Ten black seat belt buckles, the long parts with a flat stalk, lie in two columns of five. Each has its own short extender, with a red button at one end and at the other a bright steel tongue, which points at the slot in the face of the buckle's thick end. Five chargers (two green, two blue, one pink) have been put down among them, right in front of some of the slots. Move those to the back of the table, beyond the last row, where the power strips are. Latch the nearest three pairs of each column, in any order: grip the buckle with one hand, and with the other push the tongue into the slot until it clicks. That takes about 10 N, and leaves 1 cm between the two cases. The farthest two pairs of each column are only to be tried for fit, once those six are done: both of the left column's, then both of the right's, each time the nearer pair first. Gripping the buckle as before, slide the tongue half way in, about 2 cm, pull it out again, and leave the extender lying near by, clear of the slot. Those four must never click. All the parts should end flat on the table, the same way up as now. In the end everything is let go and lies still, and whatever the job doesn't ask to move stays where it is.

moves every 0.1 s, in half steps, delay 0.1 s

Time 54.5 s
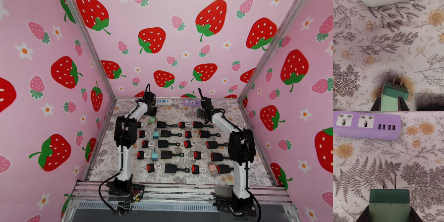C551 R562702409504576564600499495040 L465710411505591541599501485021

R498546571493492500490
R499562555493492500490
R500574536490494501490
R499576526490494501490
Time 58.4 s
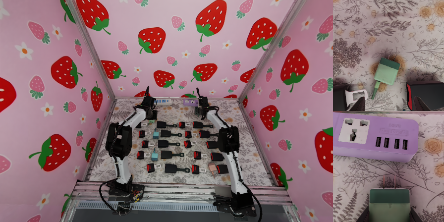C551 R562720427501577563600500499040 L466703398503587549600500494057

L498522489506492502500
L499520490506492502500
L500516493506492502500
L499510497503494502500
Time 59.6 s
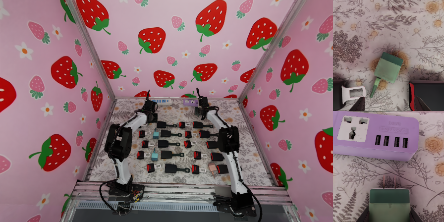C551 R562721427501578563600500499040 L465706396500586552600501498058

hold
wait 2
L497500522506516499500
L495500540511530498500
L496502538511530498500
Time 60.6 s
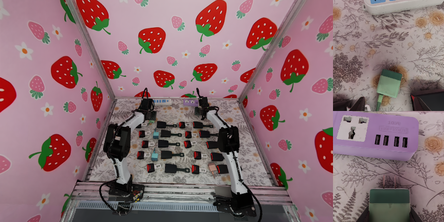C551 R562721427501578563600499499040 L465703402509580560599501484058

L504548522501530498493
L506548513501528498493
L506546509504528498500
L504546508504528498500
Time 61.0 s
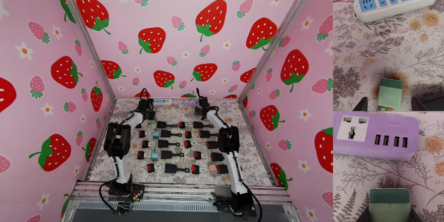C551 R562721427501578563600499499040 L465706405516578561596501473051

L503546509504528498500
L503542509502522497500
L504536508501518498500
L506532506499512497500
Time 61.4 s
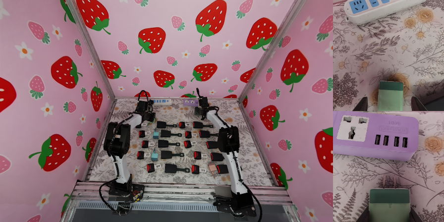C551 R562721427501578563600499499040 L465708406522576561593501464051

L504528505497510498500
L501530503497508498500
L499532502494506498500
L499532502494506498500
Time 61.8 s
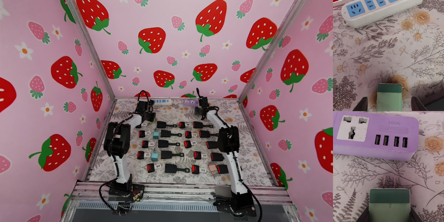C551 R562721427501578563600499499040 L466708406524575562592501462051

L499528502496504499500
L499516502
hold
L501496503
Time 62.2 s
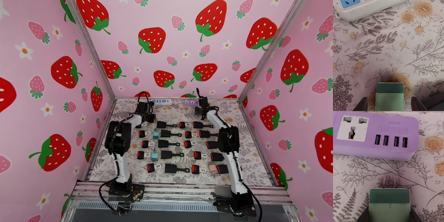C551 R562721427501578563600499499040 L465712406526576559592500460051

hold
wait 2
L502512497489500505500
L506522494480500508500
L506534494472500513500
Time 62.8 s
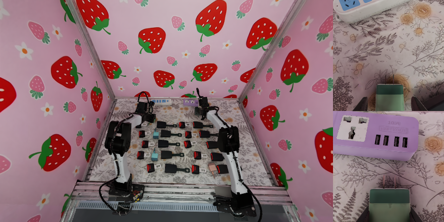C551 R562721427501578563600499499040 L466713407526576559591500460051

L503536495471500514500
L501532488474498514500
L501530484481500511500
L503524485487500508500
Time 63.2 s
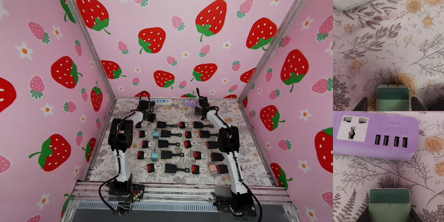C551 R562721427501578563600499499040 L465718407522584549592499460051

L504522491493500507500
L506516494496500507500
L505518496497500505500
L505520496
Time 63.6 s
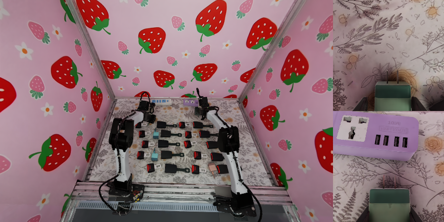C551 R562721427501578563600499499040 L465720406521585548592499460051

L505520496
L506518494
L504516493
L506512494
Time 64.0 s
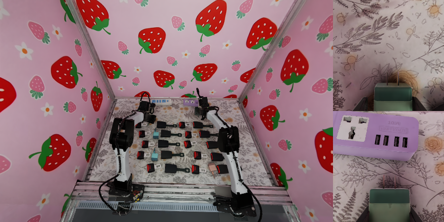C551 R562721427501578563600499499040 L465721407521585548592499460051

L506512494
L504512493
L504512493
L504510493
L503508495
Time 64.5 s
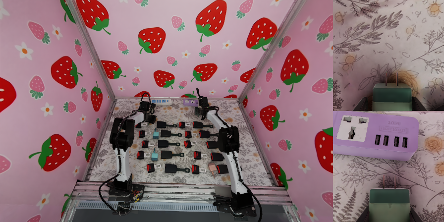C551 R562721427501578563600499499040 L465722406521585548592500460051

L501504496
L498502496
L498502496
hold
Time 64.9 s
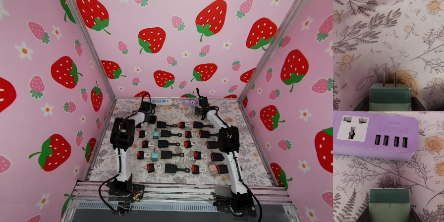C551 R562721427501578563600499499040 L466723406520586547592501460051

hold
L500500500498500499477
L500500500500500500477
L500498500500500500487
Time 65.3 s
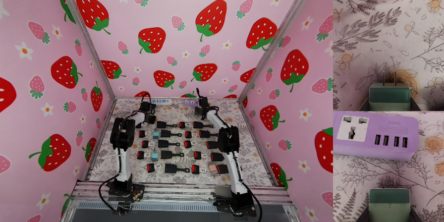C551 R562721427501578563600499499040 L465723406520586547592501460040

L500498500500500500490
L500500500500500500490
L500500500500500500490
L499464502
L498428503
L496406535
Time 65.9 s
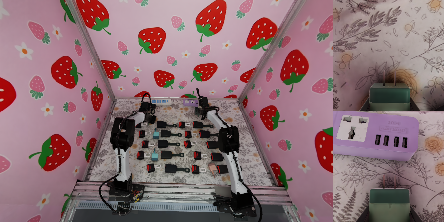C551 R562721427501578563600499499040 L465723405519587545592500460039

L494388573
L498420597508486498490
L497484584503472499490
L490538544491470499490
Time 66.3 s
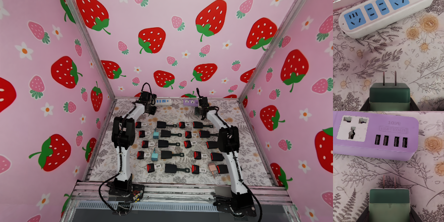C551 R562721427501578563600499499040 L467707418520583552592502462039

L487560527488462499490
L490540529497460498490
L497514541508462498490
L501494539511472498490
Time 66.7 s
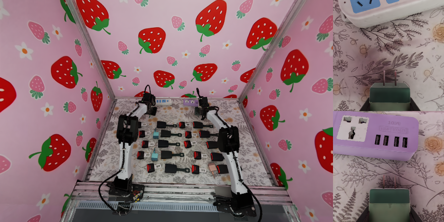C551 R562721427501578563600499499040 L465719421511588546597500477039

L501490539514472497490
L499490540514472497490
L498494539516472498490
L502496537514476497490
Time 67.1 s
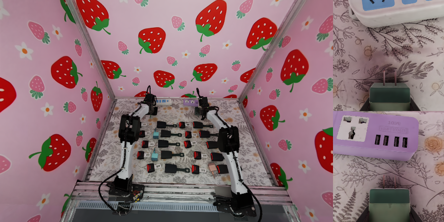C551 R562721427501578563600499499040 L465722423504588548600501490039

L501492532513480499490
L499490533513486499490
L496494531511490498490
L496498531510494499490
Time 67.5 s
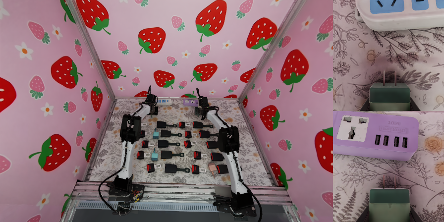C551 R562721427501578563600499499040 L465723425501586550600501496039

L497500527508496498490
L496500521507496500490
L495500518506496499490
L496500517506496499490
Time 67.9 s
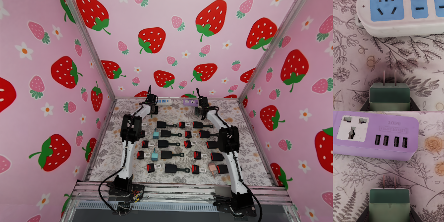C551 R562721427501578563600499499040 L465723426501586551600501497039

L494500516506496499490
L497500515506496499490
L497500512
L499500509
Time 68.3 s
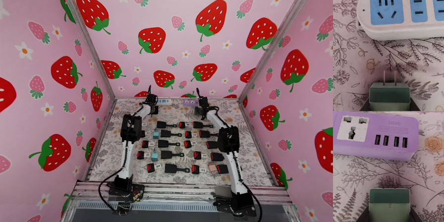C551 R562721427501578563600499499040 L465723428501585553600501497039

L498500503
hold
hold
hold
R493484503502500501527 L500500500499500502527
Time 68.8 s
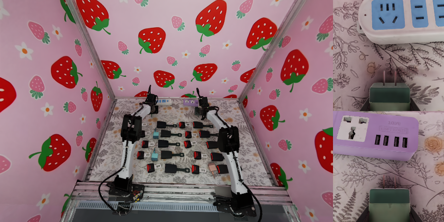C551 R562721427501578563600499499040 L465723428501584554600501498039

R489468505505500503527 L500500500499500502527
R494428498506500502518 L502458494499500502518
R499396490 L504408491
R502388458502498501500 L507378478500500500500
